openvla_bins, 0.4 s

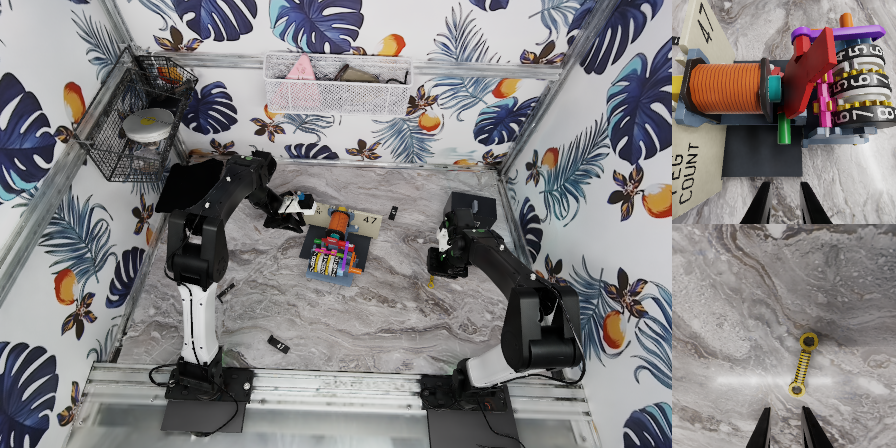R 274 128 965, -14 37 92, 98 17 8, 21. L -100 7 958, 62 55 56, -23 81 -54, 19. Camera 936, 2 -56 -83

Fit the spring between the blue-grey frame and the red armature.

137 127 131 110 135 145 60 128 128 128 128 128 128 50
